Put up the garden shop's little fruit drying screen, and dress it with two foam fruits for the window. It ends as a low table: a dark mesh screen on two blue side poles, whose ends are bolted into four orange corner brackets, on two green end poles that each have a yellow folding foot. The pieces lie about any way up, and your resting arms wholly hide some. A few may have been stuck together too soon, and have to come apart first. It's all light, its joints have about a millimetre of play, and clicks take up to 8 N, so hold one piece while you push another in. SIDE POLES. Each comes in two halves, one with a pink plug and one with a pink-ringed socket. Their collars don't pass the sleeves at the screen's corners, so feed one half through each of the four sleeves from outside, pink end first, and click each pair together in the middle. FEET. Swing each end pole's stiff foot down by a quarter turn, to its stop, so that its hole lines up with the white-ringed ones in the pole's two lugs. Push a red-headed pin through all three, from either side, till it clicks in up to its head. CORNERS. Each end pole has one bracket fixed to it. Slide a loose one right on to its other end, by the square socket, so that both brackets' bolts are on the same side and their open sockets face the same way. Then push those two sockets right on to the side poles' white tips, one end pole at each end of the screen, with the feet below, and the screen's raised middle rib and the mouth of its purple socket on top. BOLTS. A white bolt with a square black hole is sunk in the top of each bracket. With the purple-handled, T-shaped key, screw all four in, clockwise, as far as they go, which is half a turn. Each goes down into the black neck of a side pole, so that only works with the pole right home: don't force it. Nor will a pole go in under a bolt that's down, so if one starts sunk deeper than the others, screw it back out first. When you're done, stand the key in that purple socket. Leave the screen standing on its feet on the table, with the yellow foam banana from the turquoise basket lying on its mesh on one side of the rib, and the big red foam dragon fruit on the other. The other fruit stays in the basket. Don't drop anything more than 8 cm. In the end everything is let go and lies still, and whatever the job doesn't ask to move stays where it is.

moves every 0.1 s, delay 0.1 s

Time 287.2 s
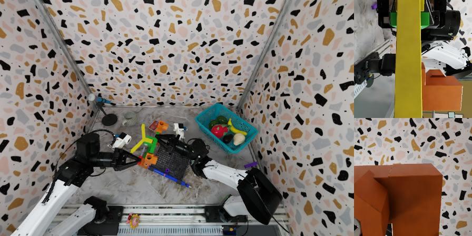C550 R482643345409477533480597512016 L470644317598519506520403488014

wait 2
L501500501
L502499503500501500490
L502499504
L502499505
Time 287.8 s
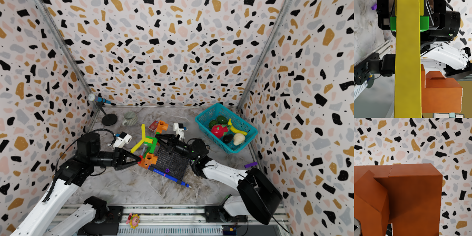C550 R482643345409477533480597512016 L470644318598520506520403488014

L501499503
L501499503
hold
hold
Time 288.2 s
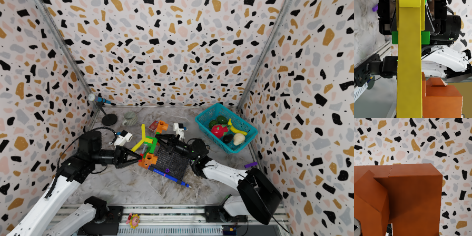C550 R482643345409477533480597512016 L471644319598520506521403488014

hold
L500499498
L500499498
hold
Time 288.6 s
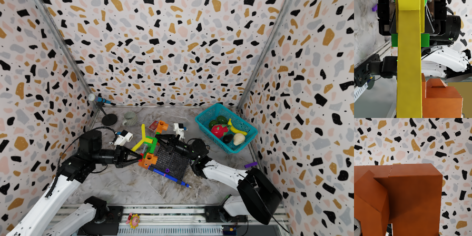C550 R482643345409477533480597512016 L471644319598520506520403488014

hold
L500499501
L500499503
L500498504
L501500505499499501490
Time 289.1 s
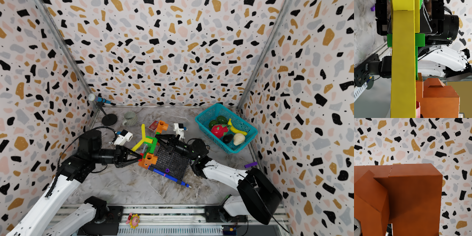C550 R482642345409477533480597512016 L471643320598519505520403488014

L502501505
L502500506
L501500505
L501500503
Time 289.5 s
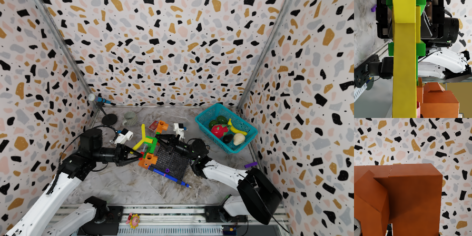C550 R482642345409477534480597512016 L471643321598520505520403489014

hold
L500502502
L500502501
L500502501
L500502501
L500502501
L500502501
L500502501
L500502501
L500502501
L500502501
L500502501
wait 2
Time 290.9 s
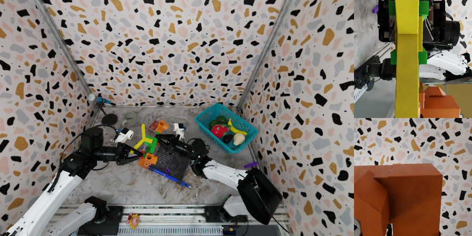C550 R482643345409477534480597512016 L471643322598520506521403489014

R499500499 L501502502
R499501499500499500490 L501502504
R498501498 L501502505
R498501498500498500490 L501501506500499499490
R498500498 L501499505
L501499505
L501499503
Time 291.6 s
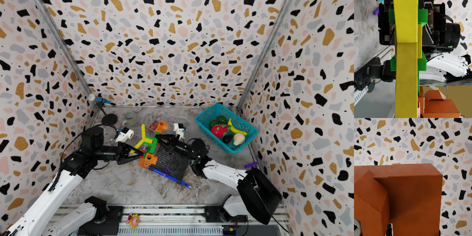C550 R482643345408478533480597511016 L472643323598520507521403489014

L501499502
hold
R499499498
R500499498
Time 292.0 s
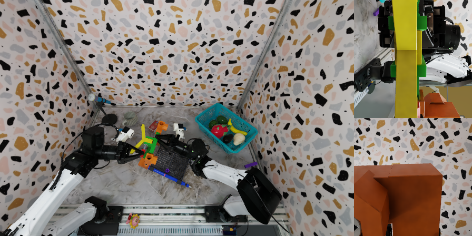C550 R481643345408478533481597511016 L472643324598520507521403489014

hold
hold
hold
hold
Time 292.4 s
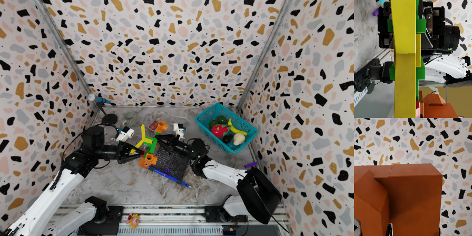C550 R481643345408478533480597511016 L472643324598520507520403489014

hold
hold
hold
hold
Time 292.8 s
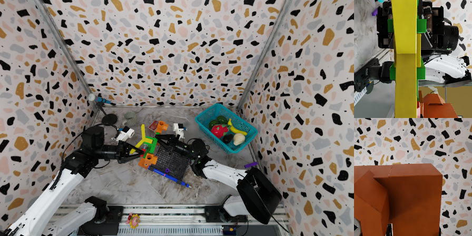C550 R481643345408477533480597511016 L472643324598519506520403489014

R499500498501499499490 L500502505500499501490
R498501496501498499490 L501502510
R498501496 L501501512
R497501495501497499490 L501500513501498501490
R495501492501496499490 L500500513501496502490
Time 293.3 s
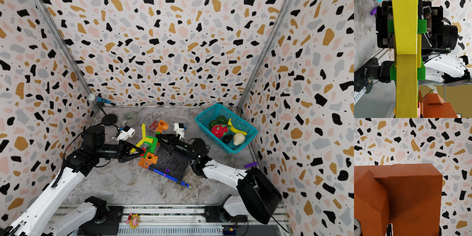C550 R482643346409477534480597511016 L472643325598518504519402490014

R494500489501495499490 L500500513502496502490
R493500487501494499490 L500500514502495502490
R492500486502493499490 L500500516502495502490
R492500485502493499490 L500500517503495503490
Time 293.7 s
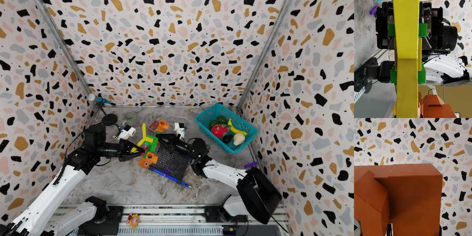C550 R482643346408478533480597511016 L473643327598518505519402489014

R492500484502492499490 L500500517502494503490
R492500485502493499490 L499500516502494503490
R492500485502493499490 L499501516502494503490
R491500480502491499490 L498502517502493504490
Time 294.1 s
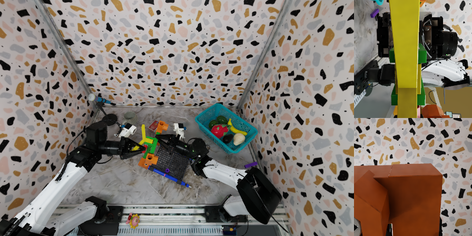C550 R482643345408478532480597511016 L473643329598519505519402490014

R489501476502489498490 L497502518503492504490
R489501477502489498490 L497502517503492504490
R490500478502489498490 L497502515503492504490
R492500483502492499490 L498501512503494503490
